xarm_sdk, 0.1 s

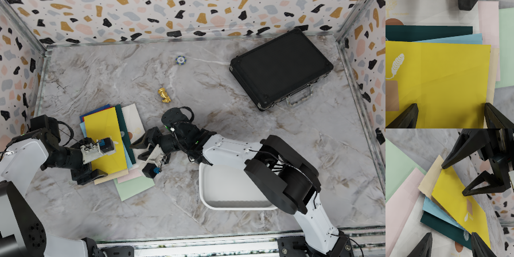R 301 191 53, -5 91 -41, 49 38 78, 43. L 275 305 35, 8 -46 -88, -96 -28 6, 72. Camera 51 38 828, 38 -2 -93, -5 -100 0
right.set_servo_cartesian([300.6, 191.4, 53.2, 118.0, -28.0, 169.2])
right.set_gripper_position(423)
left.set_servo_cartesian([274.6, 304.9, 35.1, 176.3, -27.7, -71.8])
left.set_gripper_position(708)

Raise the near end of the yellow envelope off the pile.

right.set_gripper_position(414)
left.set_servo_cartesian([264.0, 311.0, 17.8, 161.6, -22.5, -66.6])
left.set_gripper_position(643)
